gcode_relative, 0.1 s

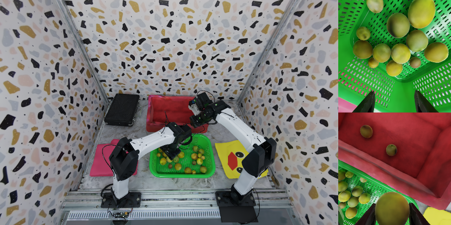R 363 -103 216, 34 19 -92, 43 -90 -3, 42. L 211 57 119, 2 15 -99, -74 -66 -11, 55. Camera -121 69 891, 64 -2 -77, -1 -100 2

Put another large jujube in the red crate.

T1 G91 G1 X-0.7 Y0.1 Z-0.2 A0.0 B0.0 C0.0 S37.4
T2 G91 G1 X0.4 Y-0.1 Z-0.3 A0.2 B0.1 C0.0 S55.5
